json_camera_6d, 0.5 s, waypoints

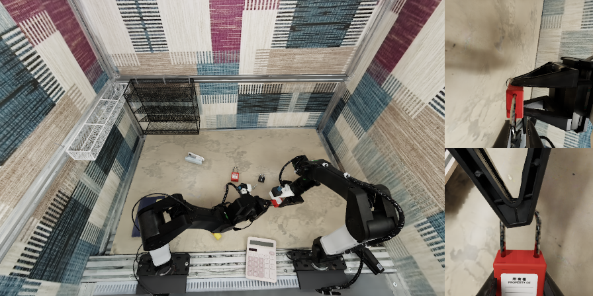R 250 237 828, -53 66 53, -29 -73 62, 39. L 191 237 795, 81 -7 58, 39 -68 -63, 15. Camera 884, -2 -63 -77
{"right": {"position": [0.250, 0.237, 0.828], "rotation": [-0.796, -0.181, -0.578, -0.288, -0.727, 0.623], "gripper": 0.039}, "left": {"position": [0.191, 0.237, 0.795], "rotation": [-0.440, -0.732, 0.520, 0.386, -0.677, -0.626], "gripper": 0.015}}

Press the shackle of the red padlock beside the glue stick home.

{"right": {"position": [0.247, 0.233, 0.828], "rotation": [-0.829, -0.461, -0.315, 0.069, -0.644, 0.762], "gripper": 0.025}, "left": {"position": [0.178, 0.233, 0.782], "rotation": [-0.213, -0.955, 0.205, 0.509, -0.288, -0.811], "gripper": 0.036}}
